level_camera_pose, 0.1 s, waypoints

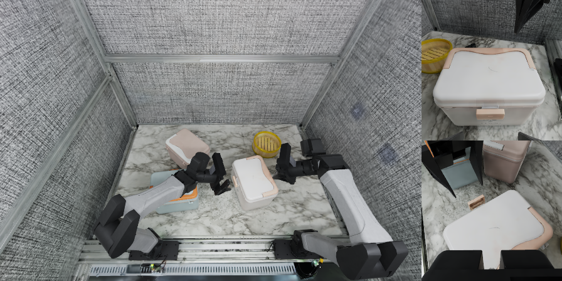R 273 683 356, -66 70 27, 34 -4 94, 0. L 71 744 367, 88 44 20, 22 -1 -98, 74. Camera 900, 0 77 63, 100 0 0
R568671339434570527534496594000 L518686342588544520522499402074

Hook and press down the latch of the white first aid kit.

R568674336433571523535503594000 L518686342588544519522499402074
